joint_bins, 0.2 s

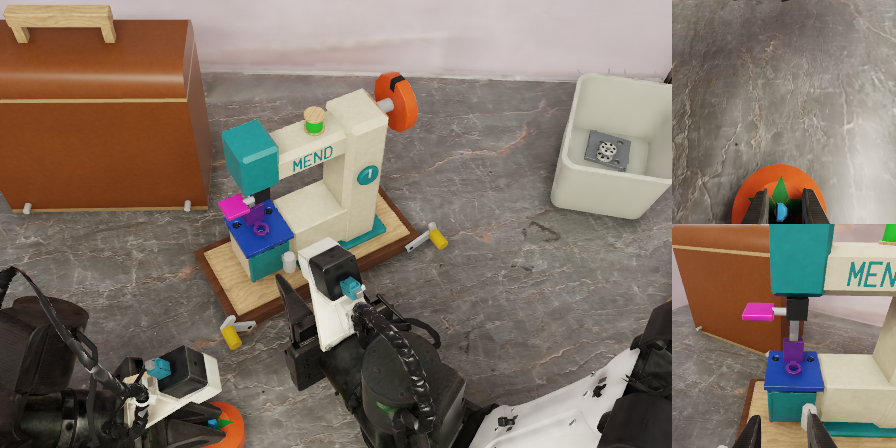R joints 56 103 28 69 25 2, 298 11 141, 85 51 -9, 52 -86 1, 26. L joints -25 69 15 7 40 35, 185 95 61, 18 -81 -56, -97 -23 2, 18. Camera -29 0 681, 59 -4 -81, -2 -100 4

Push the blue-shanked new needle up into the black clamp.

128 128 128 128 128 128 73 129 129 128 128 130 131 0
